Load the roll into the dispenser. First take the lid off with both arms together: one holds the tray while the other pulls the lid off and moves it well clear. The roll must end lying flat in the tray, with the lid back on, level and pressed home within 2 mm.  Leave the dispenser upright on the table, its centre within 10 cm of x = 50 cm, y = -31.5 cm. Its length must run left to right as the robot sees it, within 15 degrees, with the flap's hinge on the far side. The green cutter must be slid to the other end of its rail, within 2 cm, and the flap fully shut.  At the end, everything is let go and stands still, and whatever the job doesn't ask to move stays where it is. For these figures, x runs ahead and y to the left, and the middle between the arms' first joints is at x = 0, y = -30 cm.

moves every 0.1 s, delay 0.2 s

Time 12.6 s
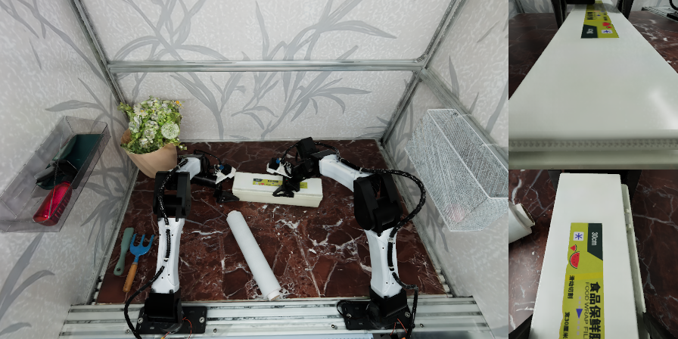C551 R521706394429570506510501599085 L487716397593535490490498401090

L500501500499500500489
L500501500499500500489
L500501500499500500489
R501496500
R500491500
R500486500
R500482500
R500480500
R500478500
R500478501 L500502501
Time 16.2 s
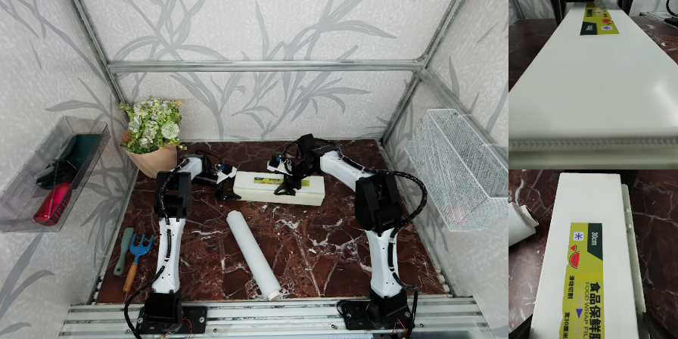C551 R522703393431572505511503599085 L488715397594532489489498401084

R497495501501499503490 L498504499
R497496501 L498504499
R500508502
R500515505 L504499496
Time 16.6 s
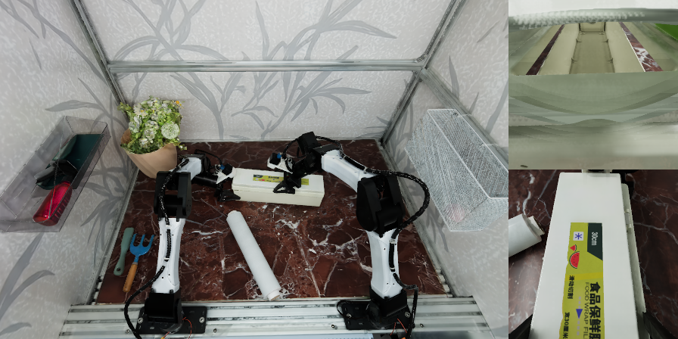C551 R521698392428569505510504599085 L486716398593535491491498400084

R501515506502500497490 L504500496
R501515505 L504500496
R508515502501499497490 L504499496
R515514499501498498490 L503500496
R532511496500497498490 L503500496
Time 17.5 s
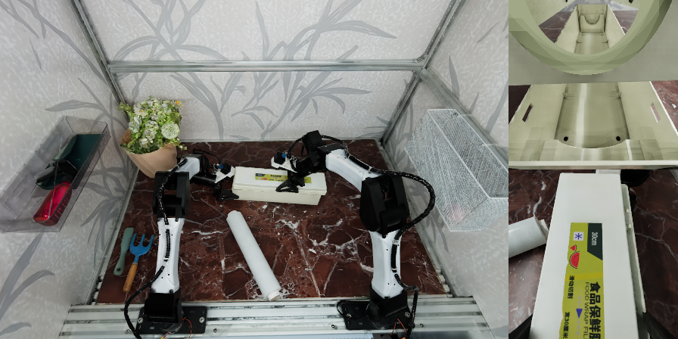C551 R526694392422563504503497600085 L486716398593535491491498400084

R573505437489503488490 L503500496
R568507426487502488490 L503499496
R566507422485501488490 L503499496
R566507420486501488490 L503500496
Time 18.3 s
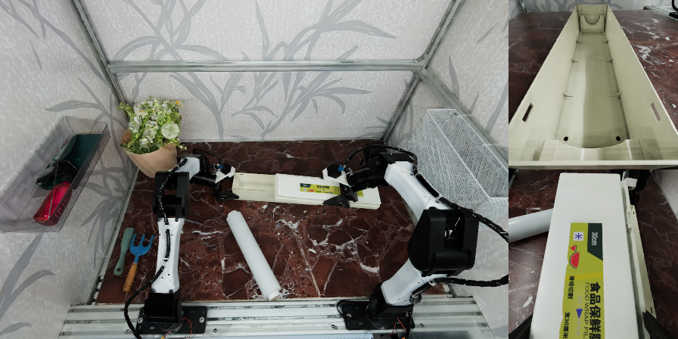C551 R560677366423562513506486599085 L486716398593536491491498400084

R538528446479503492490 L503499496
R526527457479502493490 L502499493498501499514
R517526463479501493490 L502499490497502499512
R511525466479501494490 L494497489496502499509
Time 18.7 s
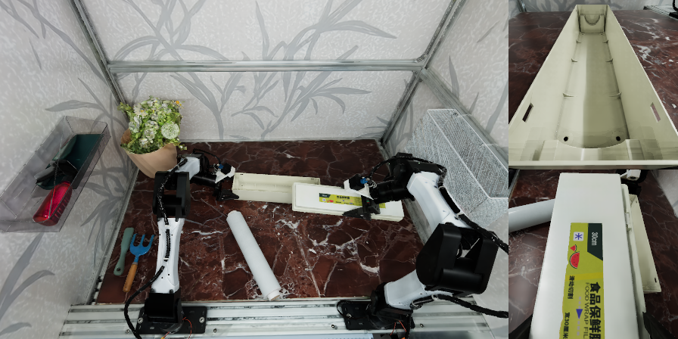C551 R572677357424563517509484598085 L486717398593536491491498400085

R511524467479502494490 L485487495496501496500
R511524468479502494490 L480481500497499494500
R510524469479502494490 L476478503498498492500
R509521472480501494490 L473479512501495492500
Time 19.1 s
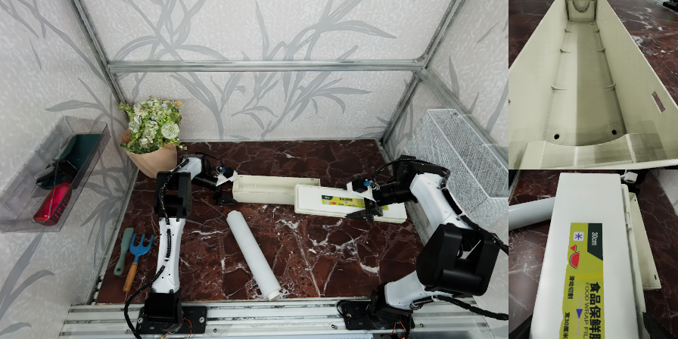C551 R573678355424563516508485598085 L485719395589542484485494401094

R509517476483501493490 L474481522504494492500
R507514481486500494490 L482480524506489493500
R506512484488500495490 L489478522506484494500
R504509489491500496490 L494466508504477496500
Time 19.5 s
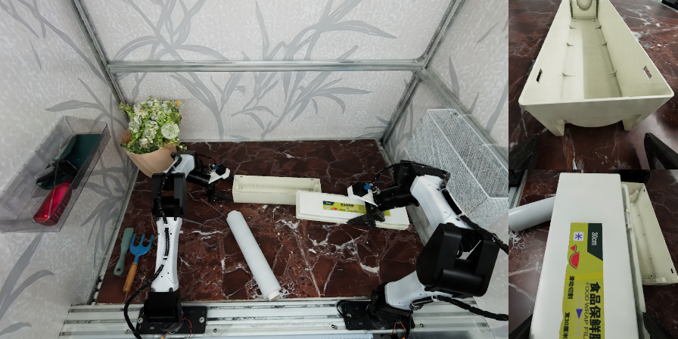C551 R574681351426566511509494599085 L477719398589543488488497401094

R502506493494500497490 L493450504505472499500
R501503497 L492442501506469499500
L491437507510468498500
L491440508510468498500
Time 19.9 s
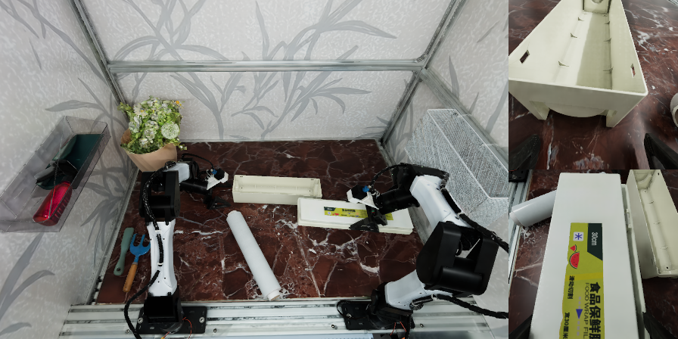C551 R575683348428570506509501600085 L476716389587548504511489401094

L492446505509469498500
R499499501 L490453506507466499500
L488457507506464501500
L492460493504459502500
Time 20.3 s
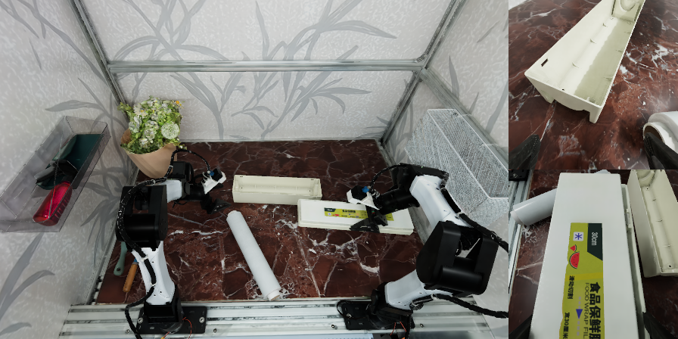C551 R576683348429570505509502600085 L473708384579554529539491408094

L496461479504454502500
L499467470503453502500
L499472472503453501500
L495478477502452500500
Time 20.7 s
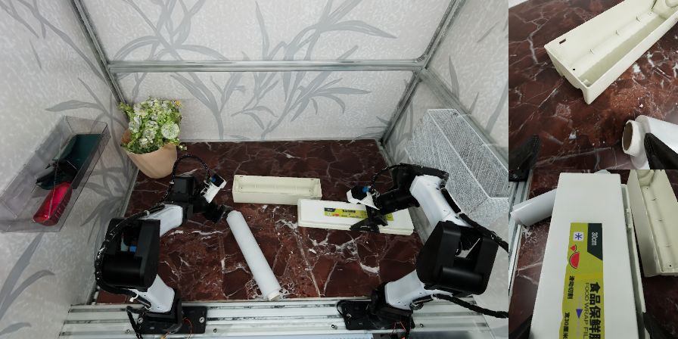C551 R576683348429570505509502600085 L473704374556564553572496431094

L491486475501451499500
L497488469500453497500
L502488464500455496500
L506489467500459495500
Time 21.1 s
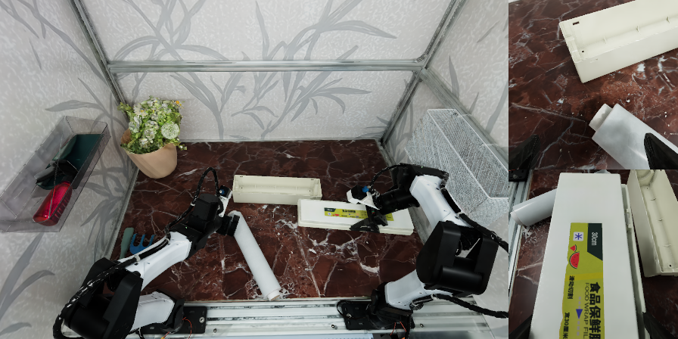C551 R576683348429570505509502600085 L477701361525568569593503463094

L506487474500461493500
L507486480500461492500
L507490478499462492500
L511492474498464492500
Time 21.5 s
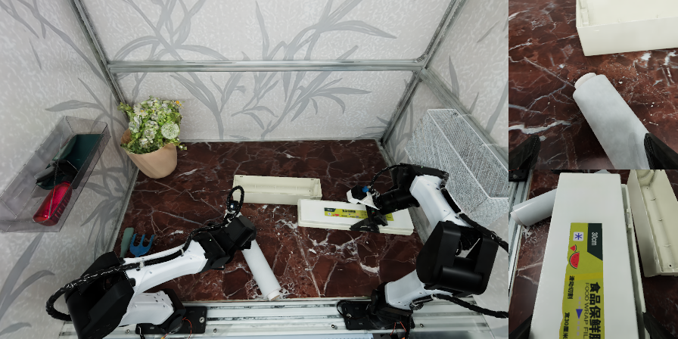C551 R576683348429570505509502600085 L483702347497570571600506499094

L512494472497465492500
L515494473497468493500
L515495475497471494500
L514496481497478495500
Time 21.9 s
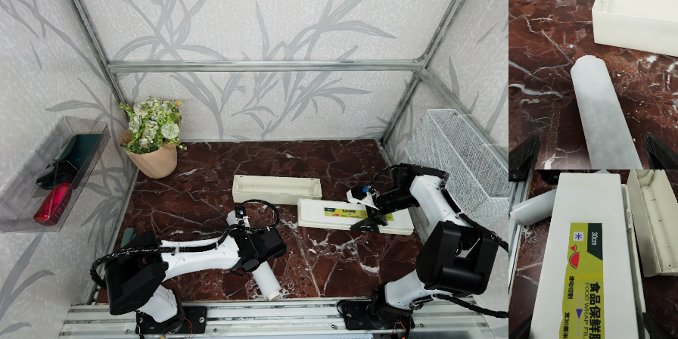C551 R576683348429570505509502600085 L492701339479572566596503527094

L512497486497483495500
L504497491497489496500
L501497494496492496500
L498497495496495497500
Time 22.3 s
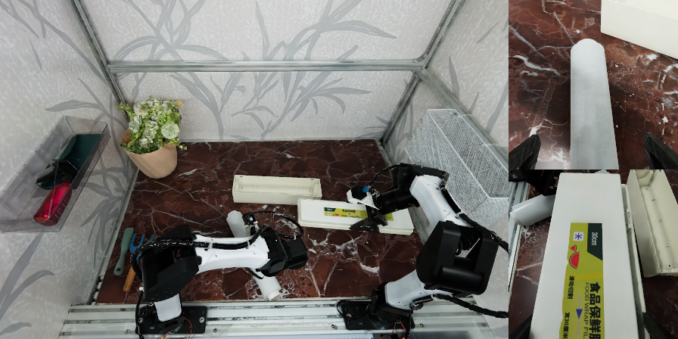C551 R576683348429570505509502600085 L498701336471572563591501541094

L500497496496496497500
L501498496496497497500
L502498496496497497500
L502499497496498497500
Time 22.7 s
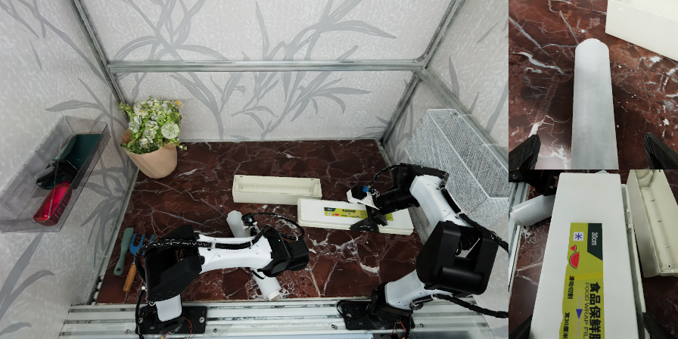C551 R575683348428570505509502600085 L497700335469572562590500544094

L500500497497499498500
L499501498
hold
hold
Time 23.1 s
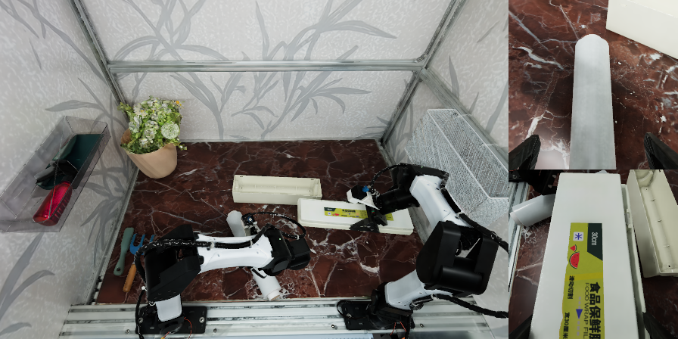C551 R575683348428570505509502600085 L498700334470574560589499545094

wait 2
L502505502501500498500
L505512504501501497500
L505522504501501497500
L504529503
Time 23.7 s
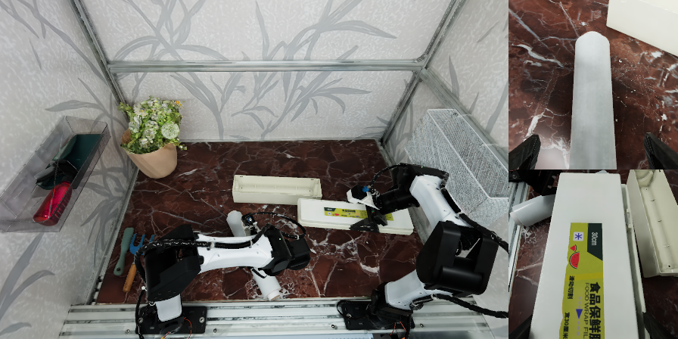C551 R575683348428570505509502600085 L498701334471575559589499545094

L501533502500500500500
L499535502500500502500
L499531502
L500526502500500501500
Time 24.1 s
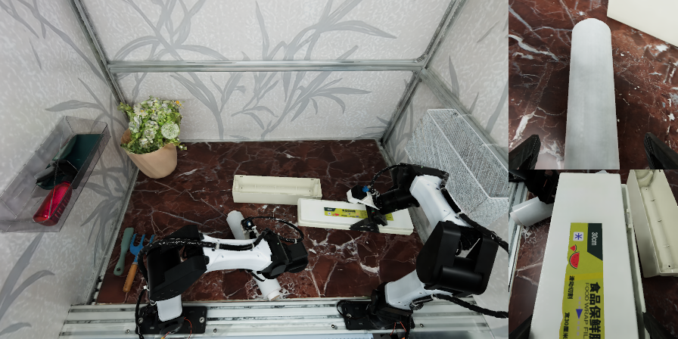C551 R575683348428570505509502600085 L498709334471575559589498545094

L502517503
L502511503
L500508502
L499507502
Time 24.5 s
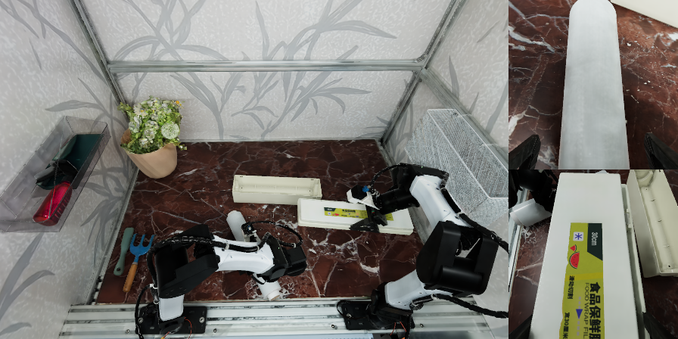C551 R575683348428570505509502600085 L498714334471575559589498545094

L498507502
L498507501
L497507501
L498504501
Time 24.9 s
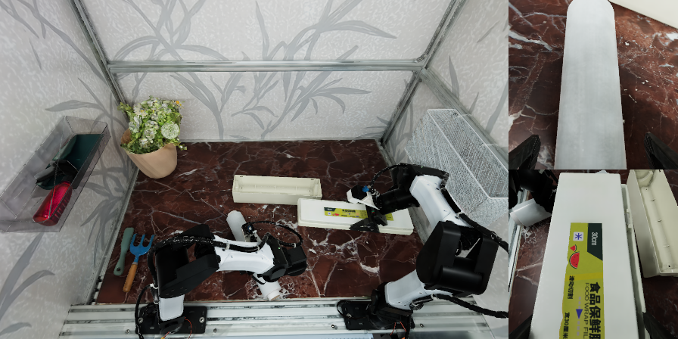C551 R575683348428570505509502600085 L499714334472575559589498545094

L499502502
L499501501
L498501501
L497501501
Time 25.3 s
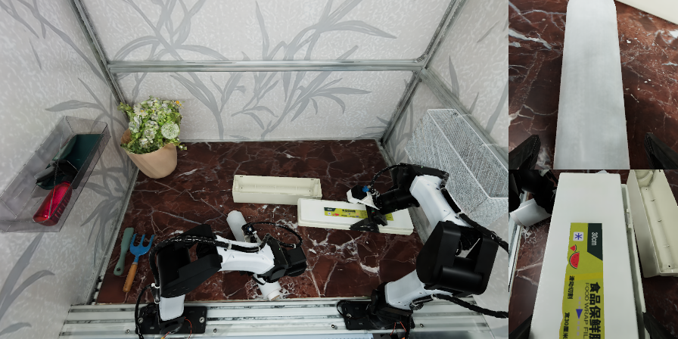C551 R575683348428570505509502600085 L499715334472575559589498545094

L497501501
L497501500
L497501500
L497501500
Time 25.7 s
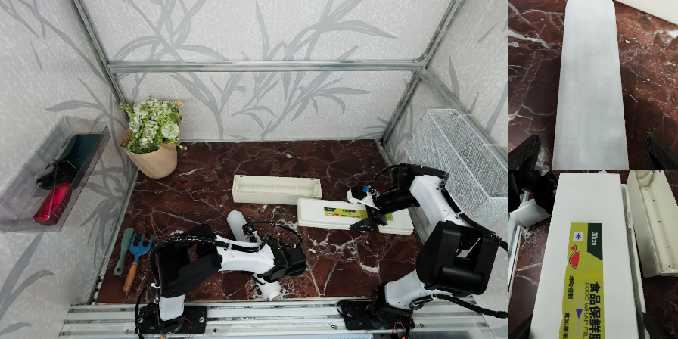C551 R575683348428570505509502600085 L499715334472575560589498545094

L497501500
L497501500
L498501500500500502460
L498501500500500501460
L497502499499500501474
L500502499499501500491
L500502499500501500491
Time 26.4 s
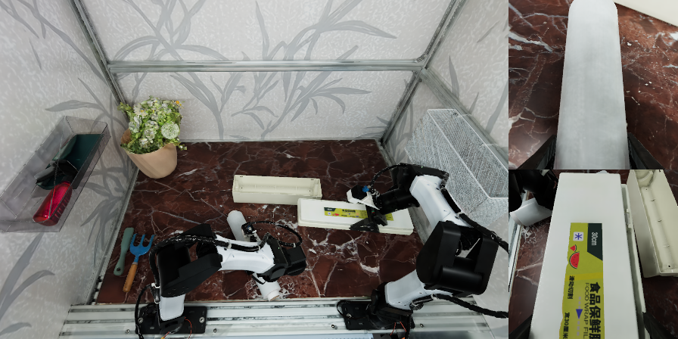C551 R575683348428570505509502600085 L498715334471575560589499545060

L500502499500501500491
L500502499
L500502499
L495494497499501503490
L491485495498501505490
L490469495497501506490
L489453495497501506490
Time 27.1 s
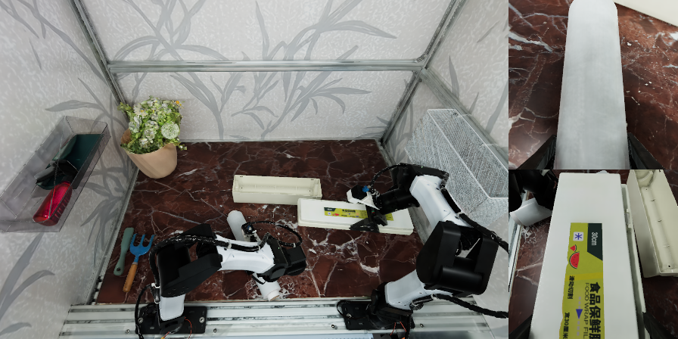C551 R575683348428570505509502600085 L498715334471575560589499545060

L496436498
L505423503503502498490
L510417506505505495490
L510418507505508496490
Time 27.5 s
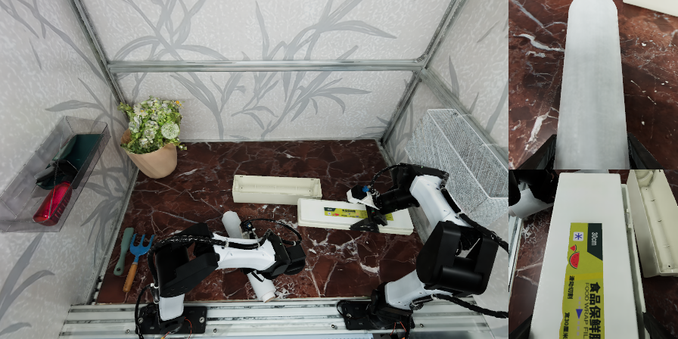C551 R575683348428570505509502600085 L495709332464576554589510545060

L512423512504514497490
L516427516504520497490
L522432524504528495490
L528435530504535494490
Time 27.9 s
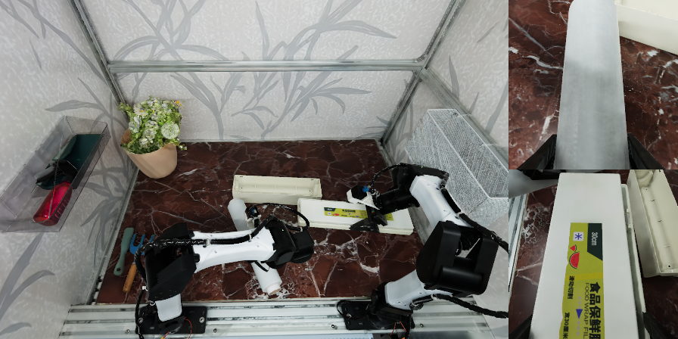C551 R575683348428570505509502600085 L499693335469577556592509538060

L534441536505543493490
L540444540507549491490
L543449542509553490490
L542454542510556490490
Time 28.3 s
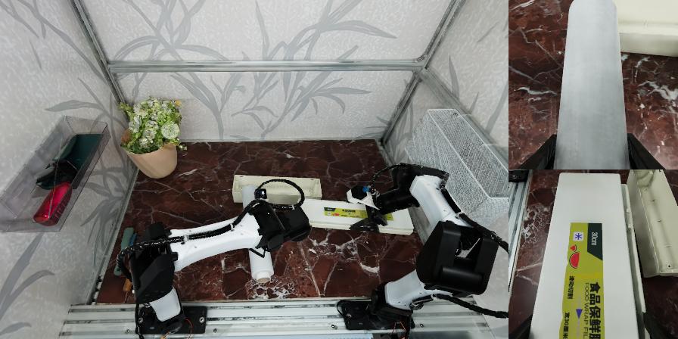C551 R575683348428570505509502600085 L503684343485580558599513508060

L543457542510557490490
L547455542512558487490
L549453541513558485490
L551454541514558484490
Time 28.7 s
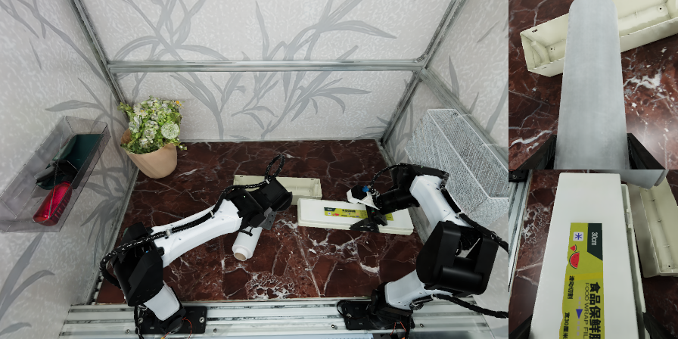C551 R575683348428570505509502600085 L505685356513586550589512456060

L552457542514558484490
L553453544514558482490
L552448545516555480490
L550449541515554480490
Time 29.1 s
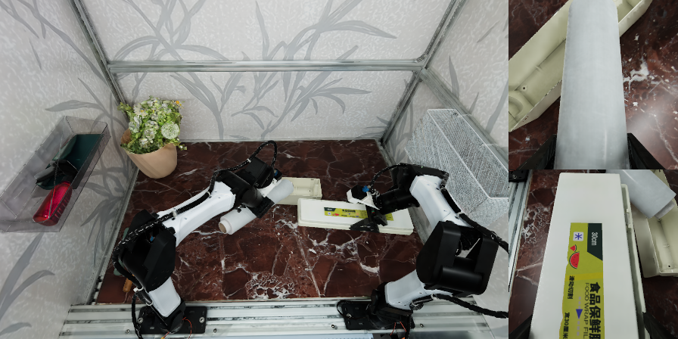C551 R575683348428570505509502600085 L508689366532589534564506424060

L546451536514549481490
L542453532513545481490
L538454528513538481490
L536454525513533481490
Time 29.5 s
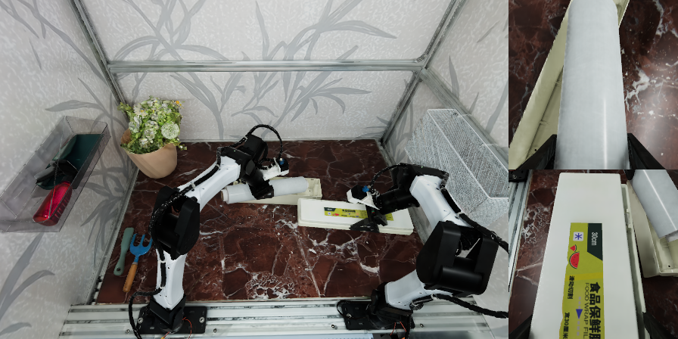C551 R575683348428570505509502600085 L515691382548587515527502404060

L533452519513524482490
L531450515513518482490
L527448506511513483490
L525446502510510483490
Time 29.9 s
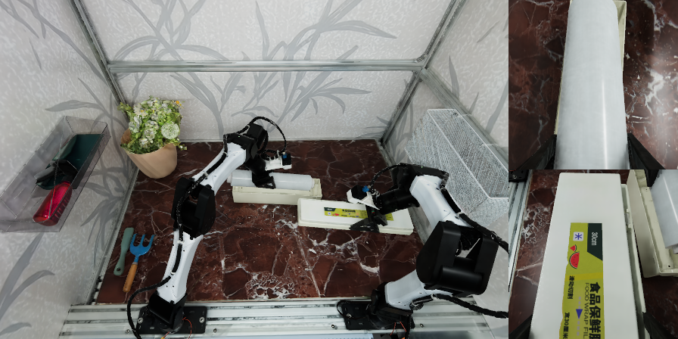C551 R575683348428570505509502600085 L519694392553585504502503400060

L523446500510507483490
L523447501510506483490
L523447502510505483490
L523447502510505483490
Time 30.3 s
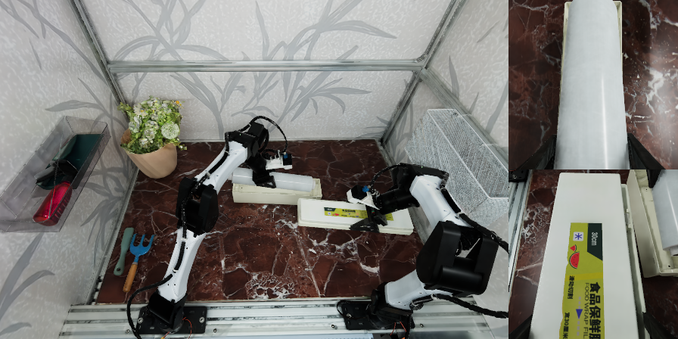C551 R575683348428570505509502600085 L520694392553585502498503400060

L522448502510505483490
L519452502509505485490
L515458499507504488490
L511468497505503491490
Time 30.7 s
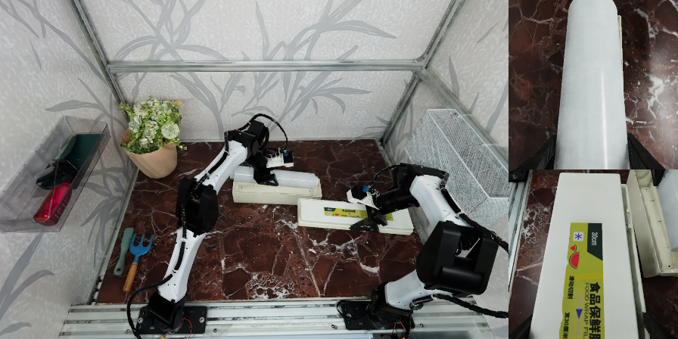C551 R575683348428570505509502600085 L522690393558581503497506400060

L506483497502502495490
L502498498
L500509500
L499513500498499503490
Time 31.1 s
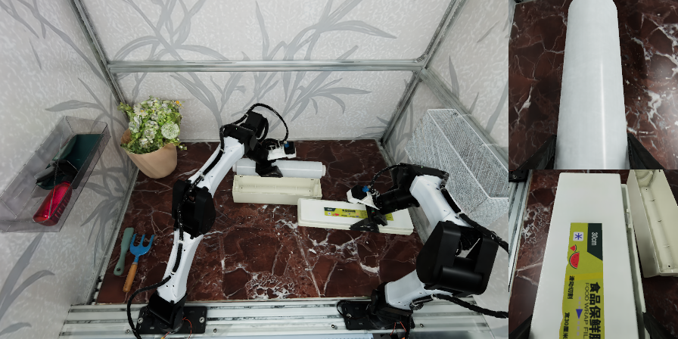C551 R575683348428570505509502600085 L525678393567574507495514401060

L499513501498499503490
L498513501498499503490
L498512501498499502490
L498512501498499502490
L498512501498499502490
L499510501
L499507502
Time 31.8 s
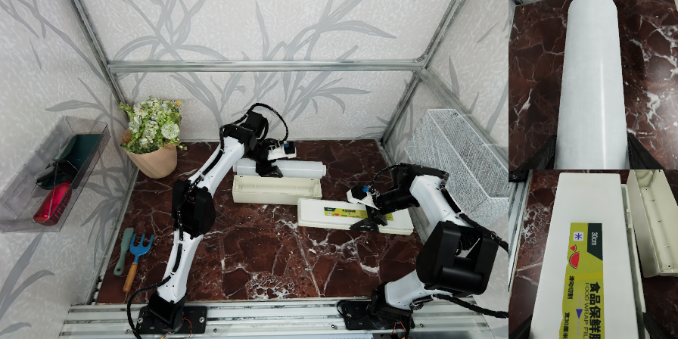C551 R575683348428570505509502600085 L525679393567574506495513401060

L500506502
L500505502
L500504501
L500504501
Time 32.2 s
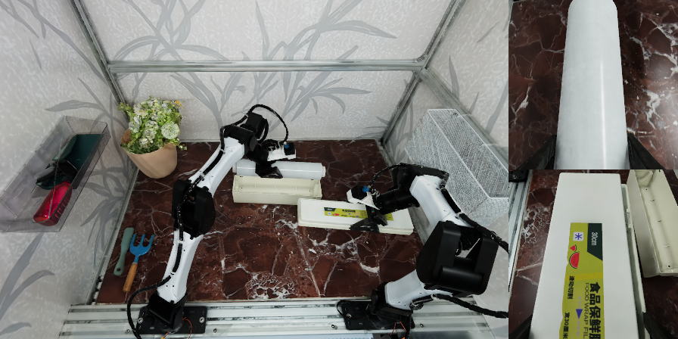C551 R575683348428570505509502600085 L525680393566574507495513401060

L500503500
hold
hold
hold
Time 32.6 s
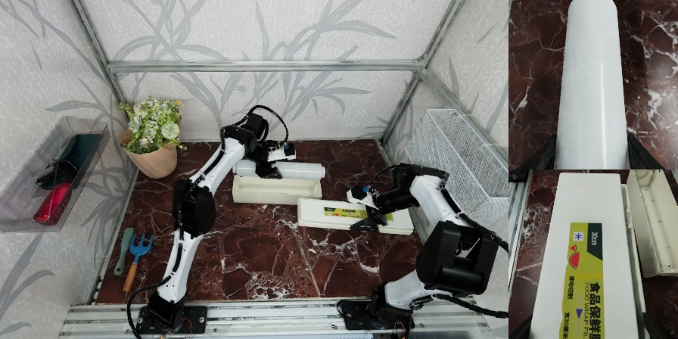C551 R575683348428570505509502600085 L525681393566575506495513401060

hold
L509500506503500492490
L518500512507500484490
L516509507505500484490
L512502502505500484490
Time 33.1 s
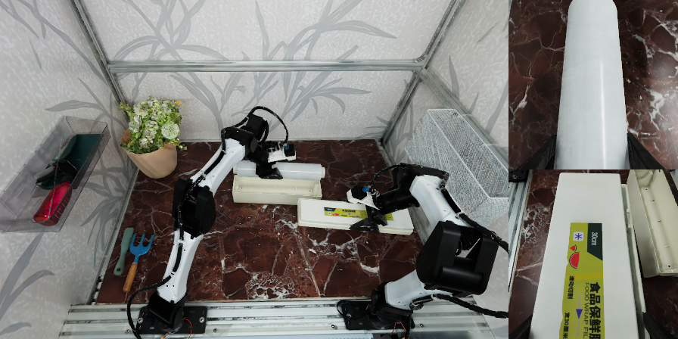C551 R575683348428570505509502600085 L525685394567574506496512401060

L509488499506501486490
L507479498506502488490
L501474500507501491490
L494478500506501493490
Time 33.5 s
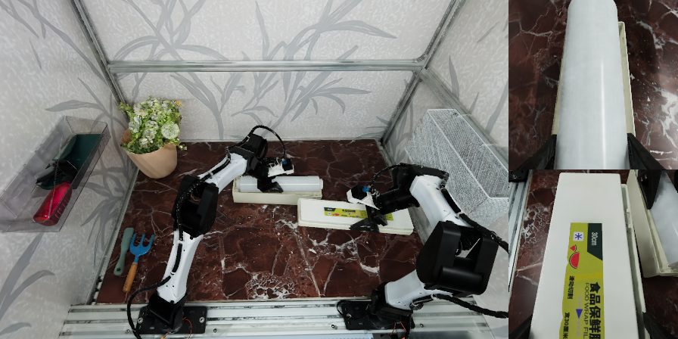C551 R575683348428570505509502600085 L527702393570571504498507400060

L489482499504500496490
L486485499502500498490
L488491499502500502490
L491497498503501505490
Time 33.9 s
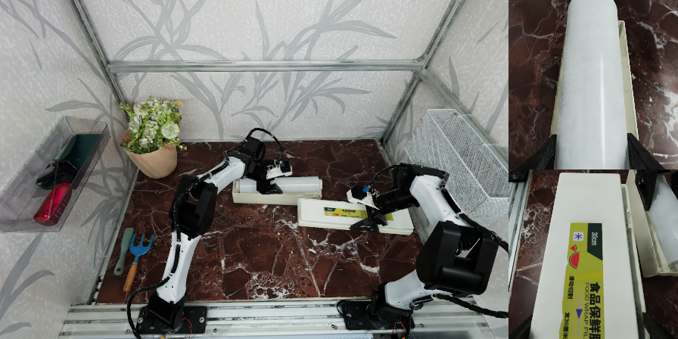C551 R575683348428570505509502600085 L526703393573569505499509400060

L494500498503501507490
L497503498503501509490
L499504498503501508490
L499506499503501508490
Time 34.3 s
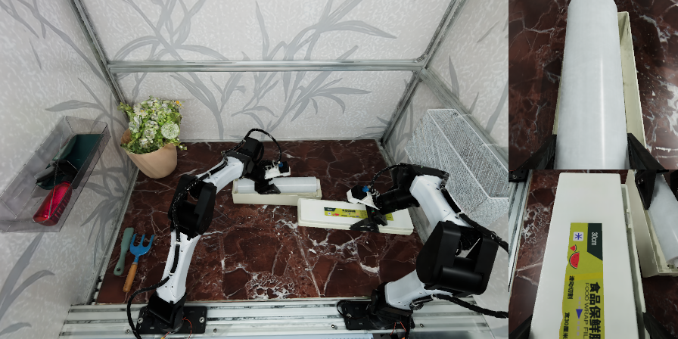C551 R575683348428570505509502600085 L524704393571570506499510401059

L499506499502501506490
L499506500501501506490
L499506499501501505490
L499506499501501504490
